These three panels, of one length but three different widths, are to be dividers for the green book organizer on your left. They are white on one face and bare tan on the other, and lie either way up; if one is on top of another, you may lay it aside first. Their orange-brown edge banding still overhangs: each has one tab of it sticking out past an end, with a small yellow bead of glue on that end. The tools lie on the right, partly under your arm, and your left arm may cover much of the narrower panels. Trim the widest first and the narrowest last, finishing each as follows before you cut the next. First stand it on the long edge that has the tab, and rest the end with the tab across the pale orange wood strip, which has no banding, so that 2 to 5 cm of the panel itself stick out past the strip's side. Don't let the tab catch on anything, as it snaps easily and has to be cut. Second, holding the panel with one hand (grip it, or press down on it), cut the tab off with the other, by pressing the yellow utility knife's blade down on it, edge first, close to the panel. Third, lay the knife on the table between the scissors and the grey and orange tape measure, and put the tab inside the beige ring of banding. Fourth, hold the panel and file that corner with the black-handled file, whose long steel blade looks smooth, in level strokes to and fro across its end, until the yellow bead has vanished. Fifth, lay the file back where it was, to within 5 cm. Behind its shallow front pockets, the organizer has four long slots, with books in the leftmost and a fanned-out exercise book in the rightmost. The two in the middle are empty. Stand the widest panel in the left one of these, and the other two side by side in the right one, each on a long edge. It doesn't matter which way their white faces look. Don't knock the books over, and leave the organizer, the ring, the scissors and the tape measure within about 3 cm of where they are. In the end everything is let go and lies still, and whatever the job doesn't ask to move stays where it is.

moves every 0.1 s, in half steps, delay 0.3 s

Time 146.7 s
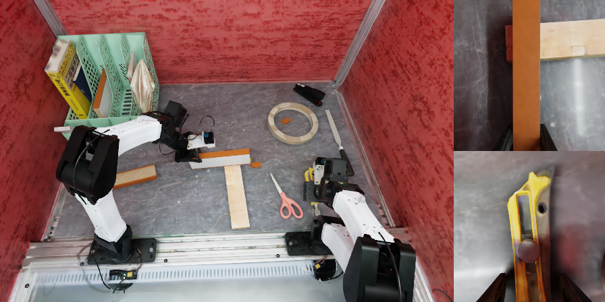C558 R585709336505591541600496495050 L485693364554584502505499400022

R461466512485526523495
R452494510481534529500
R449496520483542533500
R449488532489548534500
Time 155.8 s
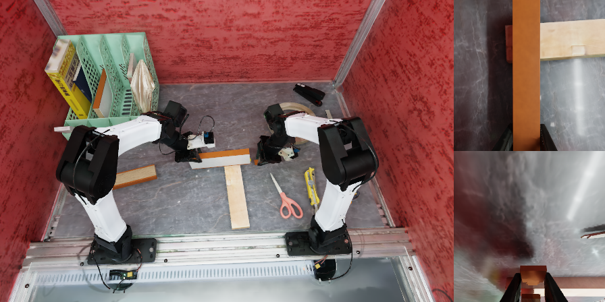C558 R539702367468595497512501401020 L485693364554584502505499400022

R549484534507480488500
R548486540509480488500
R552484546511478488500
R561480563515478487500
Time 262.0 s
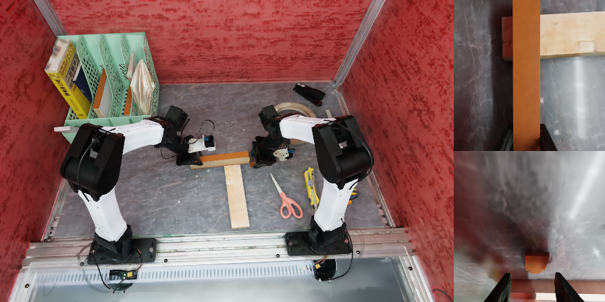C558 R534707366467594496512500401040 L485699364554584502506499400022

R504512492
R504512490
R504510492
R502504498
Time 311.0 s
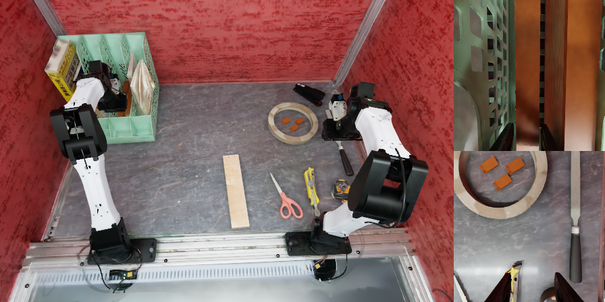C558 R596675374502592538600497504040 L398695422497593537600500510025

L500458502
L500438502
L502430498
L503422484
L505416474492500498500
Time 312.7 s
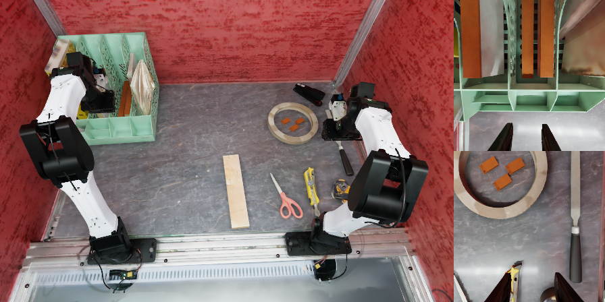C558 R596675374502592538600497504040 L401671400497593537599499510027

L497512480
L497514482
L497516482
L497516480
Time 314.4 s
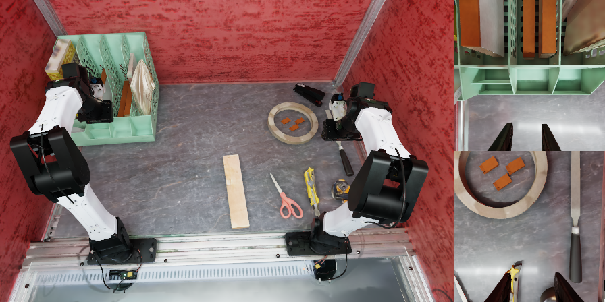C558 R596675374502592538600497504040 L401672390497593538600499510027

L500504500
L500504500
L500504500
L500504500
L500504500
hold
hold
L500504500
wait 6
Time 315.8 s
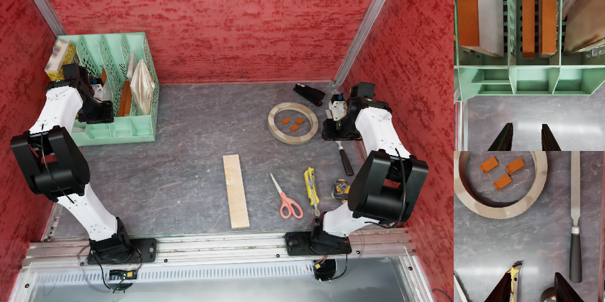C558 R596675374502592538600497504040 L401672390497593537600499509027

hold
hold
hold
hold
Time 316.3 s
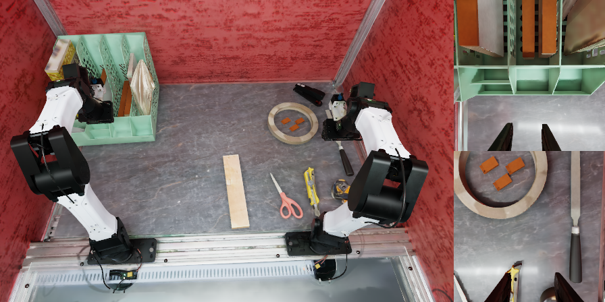C558 R596675374502592538600497504040 L401673390497593537600499509027

done
